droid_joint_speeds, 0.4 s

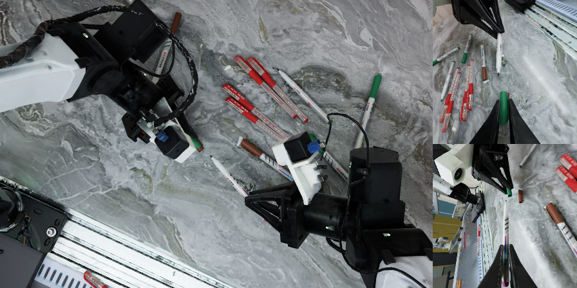R joints 27 88 33 -11 -56 -6, 179 -59 76, -16 85 -50, 63 -30 -71, 9. L joints -22 98 48 -28 48 92, 227 78 59, -16 -73 -66, -89 39 -22, 13. Camera 145 -10 746, 13 6 -99, 41 -91 0

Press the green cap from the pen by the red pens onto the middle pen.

[0.00, 0.00, 0.00, 0.00, 0.00, 0.00, 1.00, -0.01, -0.01, 0.00, 0.00, 0.00, -0.02, 1.00]
